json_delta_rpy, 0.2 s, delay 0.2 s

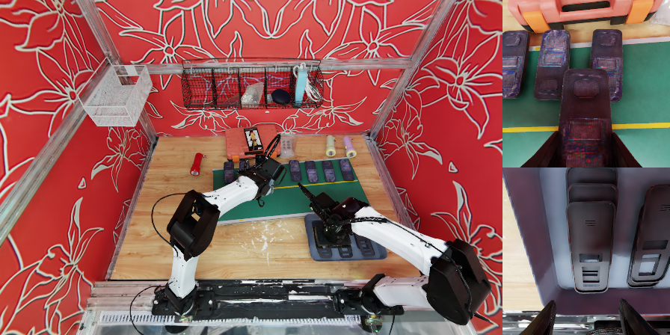R 169 -184 68, -2 -1 -100, 2 -100 1, 62. L 414 52 86, 60 7 -80, 4 -100 -6, 47. Camera -99 63 864, 61 2 -79, 0 -100 -2

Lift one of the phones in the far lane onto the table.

{"right": {"grip": 0.66}, "left": {"position": {"x": -16.9, "y": 23.1, "z": -1.4}, "rotation": {"roll": 0.0, "pitch": 0.0, "yaw": -0.2}, "grip": 0.03}}
